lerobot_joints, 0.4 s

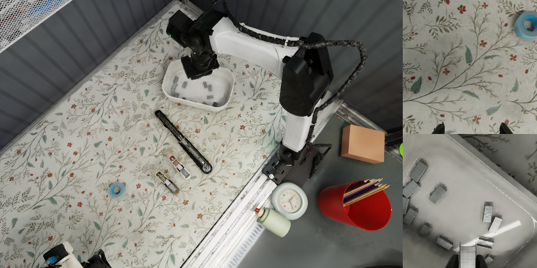R joints 2 111 93 -63 5 29, 403 -303 109, 15 -7 -99, -47 -88 0, 11. L joints 3 57 43 -48 7 13, 245 295 129, 48 -10 -87, -21 -98 0, 47. Camera 139 -8 760, 18 -21 -96, -76 -65 0
{"right_j1.pos": 2.0, "right_j2.pos": 110.8, "right_j3.pos": 93.0, "right_j4.pos": -63.2, "right_j5.pos": 4.9, "right_j6.pos": 29.4, "right_grip.pos": 12, "left_j1.pos": 2.9, "left_j2.pos": 56.8, "left_j3.pos": 43.4, "left_j4.pos": -47.8, "left_j5.pos": 7.4, "left_j6.pos": 12.9, "left_grip.pos": 49}

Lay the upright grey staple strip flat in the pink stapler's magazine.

{"right_j1.pos": 9.5, "right_j2.pos": 104.6, "right_j3.pos": 84.0, "right_j4.pos": -59.8, "right_j5.pos": 7.0, "right_j6.pos": 33.1, "right_grip.pos": 9, "left_j1.pos": 2.9, "left_j2.pos": 56.8, "left_j3.pos": 43.4, "left_j4.pos": -47.8, "left_j5.pos": 7.4, "left_j6.pos": 12.9, "left_grip.pos": 50}
